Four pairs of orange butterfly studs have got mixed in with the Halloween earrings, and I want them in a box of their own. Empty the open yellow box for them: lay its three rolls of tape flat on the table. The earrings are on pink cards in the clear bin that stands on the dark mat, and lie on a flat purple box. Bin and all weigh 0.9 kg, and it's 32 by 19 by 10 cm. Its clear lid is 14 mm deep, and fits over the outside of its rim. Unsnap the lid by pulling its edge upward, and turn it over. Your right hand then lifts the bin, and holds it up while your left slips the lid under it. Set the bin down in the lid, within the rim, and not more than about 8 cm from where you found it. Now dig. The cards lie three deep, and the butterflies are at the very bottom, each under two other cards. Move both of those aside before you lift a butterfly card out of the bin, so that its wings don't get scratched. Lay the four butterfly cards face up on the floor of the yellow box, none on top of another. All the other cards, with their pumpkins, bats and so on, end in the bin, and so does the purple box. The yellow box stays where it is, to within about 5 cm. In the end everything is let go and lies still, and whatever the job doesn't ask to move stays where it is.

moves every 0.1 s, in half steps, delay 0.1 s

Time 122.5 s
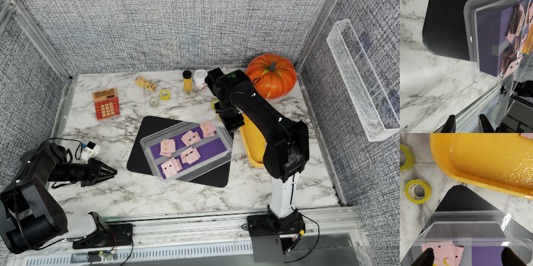C562 R526688364513599510544504410064 L428698315574564518562423517024

R426524502488494501494
R438528499488496499494
R450530494488496499500
R460528495490498497500
R470530494490498497500
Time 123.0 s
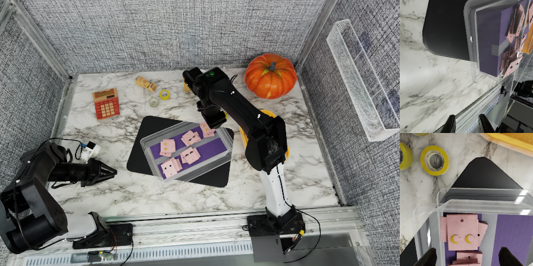C562 R512691366511599510548503412059 L428698315574564518562423517024

R478530494490498497500
R484532493490498497500
R486530495492500499500
R486530495492500499500
R488530497494500500500
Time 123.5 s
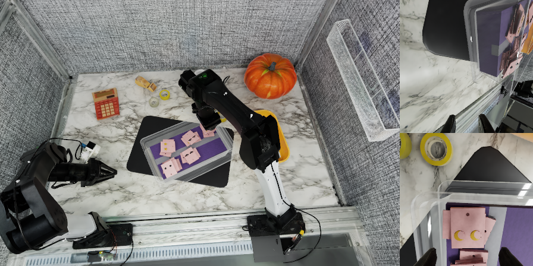C562 R509694366512599509549502413059 L428698315574564518562423517024

R492536497494500500500
R494536498494500500500
R498534496492500499500
R498526496492500499500
R498522494492500499500
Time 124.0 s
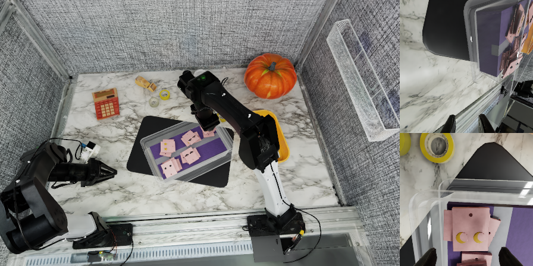C562 R508696366511599509549503413059 L428698315574564518562423517024

R500522494492500497500
R500522494492500497500
R500520494492500497500
R500514494
R502506496
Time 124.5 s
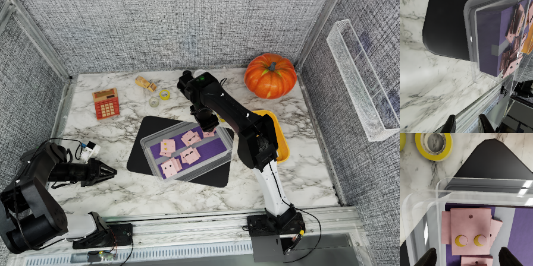C562 R508699366512599506549500413059 L428698315574564518562423517024

hold
R502498498
R502498498
hold
hold
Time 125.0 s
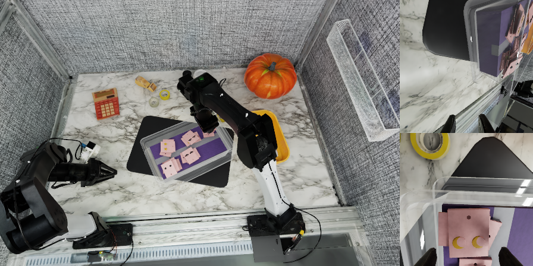C562 R508699365512599505549499413059 L428698315574564518562423517024

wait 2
R500500502
R500504502
R500510500
R500516500
R500516500
R500514500
R498514502
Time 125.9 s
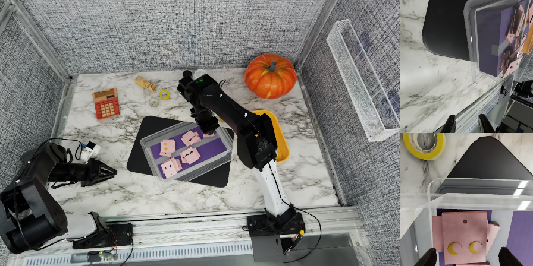C562 R508701365513599504549497413059 L428698315574564518562423517024

R498514502
R498510504
R496504504506498502500
R498504502
hold
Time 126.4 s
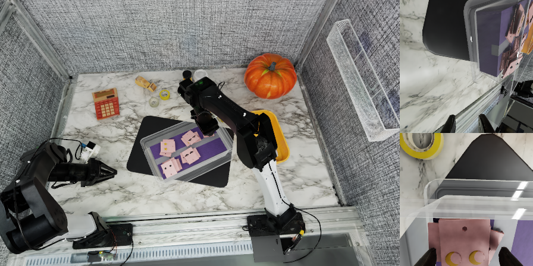C562 R509704365513599504549497413059 L428698315574564518562423517024

R498496504506498502500
R498492504506498502500
R498492504506498502500
R498492504
R498490502
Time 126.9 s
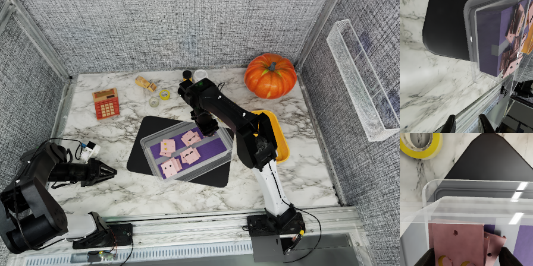C562 R508705365513599504549497413059 L428698315574564518562423517024

R498490502
R498490502
R498490502
R498492502
R500492502
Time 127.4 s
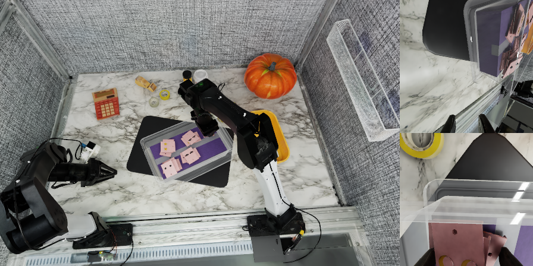C562 R508705365512599505550498413059 L428698315574564518562423517024

R500492502
R502496500
hold
hold
hold
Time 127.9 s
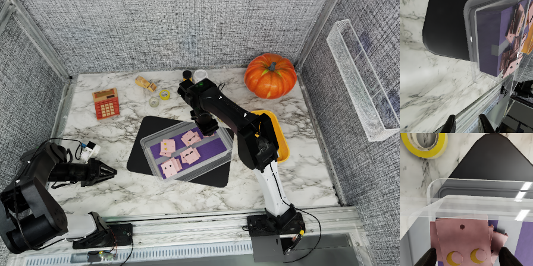C562 R508704365512599506550500413059 L428698315574564518562423517024

R502498498498500500479
R502498498498502500479
R502498498498500500489
R500498500498502500493
R500498500500502502493
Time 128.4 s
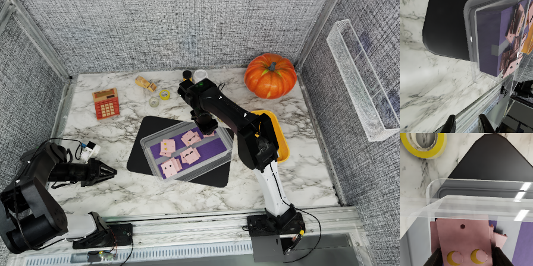C562 R508704365513599506550499413045 L428698315574564518562423517024

R500498500500502502493
hold
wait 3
R498476500
R498452500
R498444472
